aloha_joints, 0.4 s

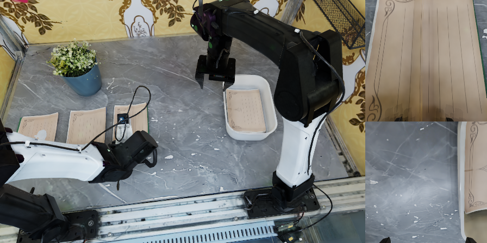R joints 23 112 100 -79 0 39, 334 -160 146, -2 -1 -100, -27 -96 1, 64. L joints -60 90 28 -4 -37 -50, 226 116 24, 70 2 -72, -1 -100 -3, 36. Camera -115 -13 702, 51 -6 -86, -12 -99 0
[-1.043, 1.570, 0.492, -0.062, -0.648, -0.881, 0.38, 0.398, 1.959, 1.743, -1.386, -0.007, 0.676, 0.68]

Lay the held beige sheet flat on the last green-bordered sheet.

[-1.139, 1.265, 0.726, -0.655, -0.688, -0.995, 0.39, 0.398, 1.959, 1.743, -1.386, -0.007, 0.676, 0.69]
